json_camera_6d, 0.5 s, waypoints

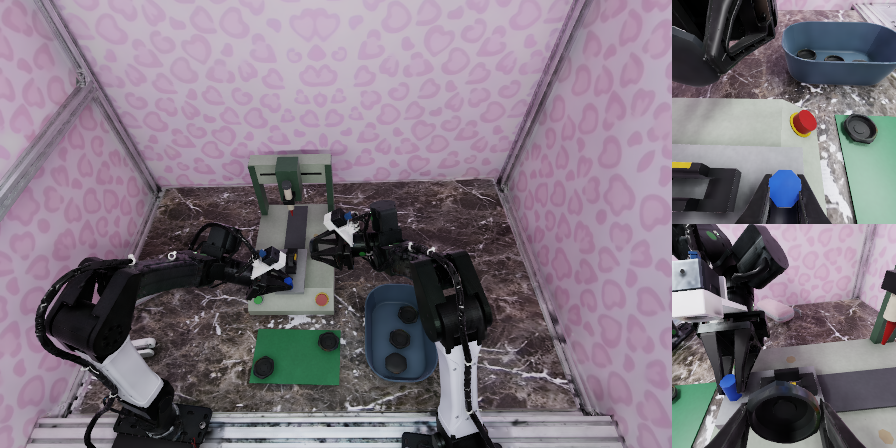R -46 59 915, -98 8 19, 7 -73 68, 46. L -121 146 916, 89 28 35, 1 78 -62, 19. Camera 898, -3 -62 -78
{"right": {"position": [-0.046, 0.059, 0.915], "rotation": [-0.194, -0.682, -0.705, 0.074, -0.727, 0.683], "gripper": 0.046}, "left": {"position": [-0.121, 0.146, 0.916], "rotation": [0.451, -0.559, -0.696, 0.005, 0.781, -0.625], "gripper": 0.019}}

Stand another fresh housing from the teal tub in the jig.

{"right": {"position": [-0.091, 0.046, 0.905], "rotation": [-0.021, -0.637, -0.771, 0.018, -0.771, 0.637], "gripper": 0.036}, "left": {"position": [-0.121, 0.146, 0.916], "rotation": [0.450, -0.559, -0.696, 0.004, 0.781, -0.625], "gripper": 0.014}}
